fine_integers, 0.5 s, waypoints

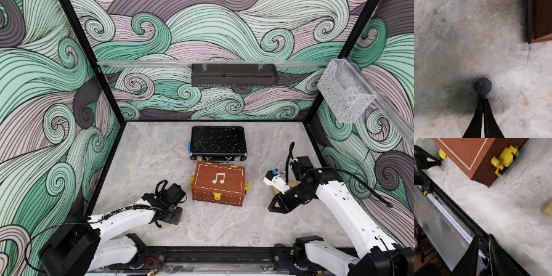R 146 -200 142, -2 50 -87, 51 -74 -44, 19. L 163 191 14, 25 -6 -97, -27 -96 -1, 5. Camera -139 40 871, 65 1 -76, 0 -100 0
14591,-19983,14222,-25317,-7011,-1538,1871,16252,19137,1405,30563,-4234,4053,455

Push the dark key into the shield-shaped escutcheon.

14572,-19992,14220,-25318,-7002,-1525,1936,16196,19150,3982,30541,-4229,4096,0
